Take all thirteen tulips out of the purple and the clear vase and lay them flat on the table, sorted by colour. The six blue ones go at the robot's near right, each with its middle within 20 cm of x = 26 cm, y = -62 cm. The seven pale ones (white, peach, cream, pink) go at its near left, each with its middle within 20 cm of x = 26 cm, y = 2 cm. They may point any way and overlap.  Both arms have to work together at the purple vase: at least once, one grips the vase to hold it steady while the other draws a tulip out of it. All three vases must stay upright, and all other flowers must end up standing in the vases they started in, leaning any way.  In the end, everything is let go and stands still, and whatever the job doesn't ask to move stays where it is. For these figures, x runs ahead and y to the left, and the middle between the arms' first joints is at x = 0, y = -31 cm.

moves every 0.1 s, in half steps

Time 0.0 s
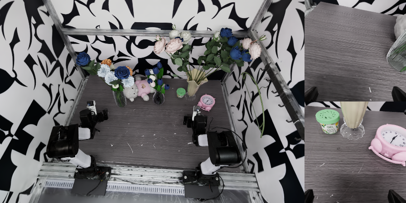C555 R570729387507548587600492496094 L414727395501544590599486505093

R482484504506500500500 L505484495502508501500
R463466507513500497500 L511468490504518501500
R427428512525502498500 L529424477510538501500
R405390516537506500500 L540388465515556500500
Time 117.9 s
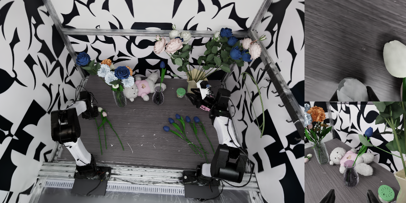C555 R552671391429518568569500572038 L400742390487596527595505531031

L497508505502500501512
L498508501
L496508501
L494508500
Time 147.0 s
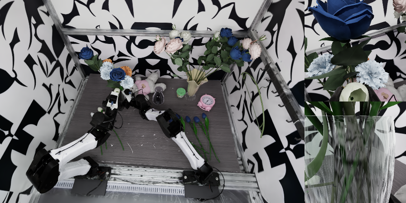C555 R443719416411501545545498589080 L458657382515472595597525492027

L505430464508500500500
L507424465
L506426470
L504458485
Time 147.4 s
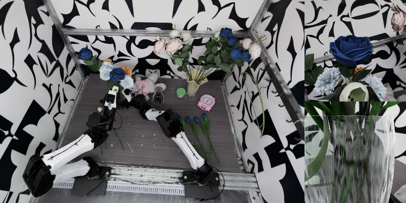C555 R443719416411501545545498589080 L459645377515467593597523492027

L504486493497498505500
L502502499494498507500
L502502499496498507500
L502500499497498505500
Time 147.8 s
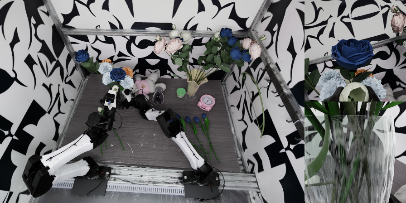C555 R443719416411501545545498589080 L460645376515468593597523492027

L502498499497498505500
L501496498
L499496498
L499496498
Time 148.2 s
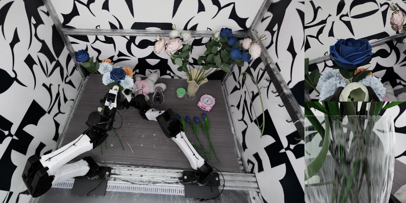C555 R443719416411501545545498589080 L460645376515470594597525493027

hold
hold
hold
hold
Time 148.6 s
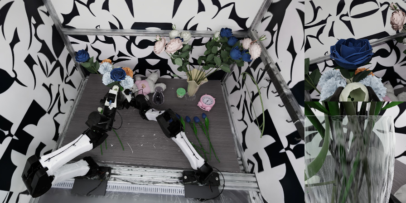C555 R443719416411501545545498589080 L460645376515470594596525493027

L502484494
L503470488
L507444475
L508428463
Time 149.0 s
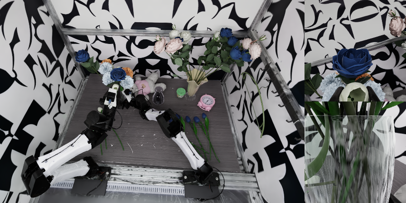C555 R443719416411501545545498589080 L461638373516468594597524492027

L512430447
L514442438
L514464438492494506500
L509476442489490510500
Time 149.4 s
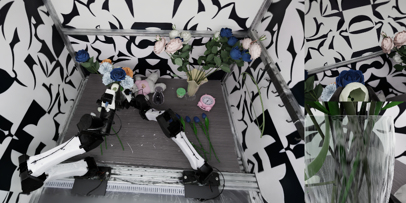C555 R443719416411501545545498589080 L465625361518466592597522489027

L475522477472476513500
L442562508459464516500
L410606543445454514500
L395634559437448510500
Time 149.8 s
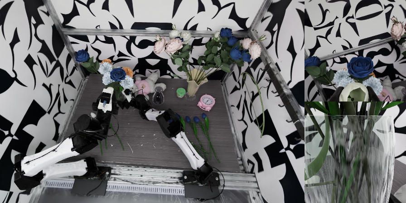C555 R443719416411501545545498589080 L459628360508480598597525497027

L390650566433448505500
L392658563430452500500
L394660557427456493500
L399662554427460487500
